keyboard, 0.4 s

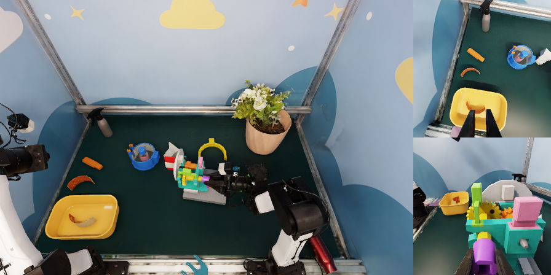R 9 746 401, -99 3 17, 17 3 99, 26. L -469 528 356, -12 77 63, 98 0 20, 14. Camera 898, 0 77 63, 100 0 0

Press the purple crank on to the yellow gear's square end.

R> w1 x25
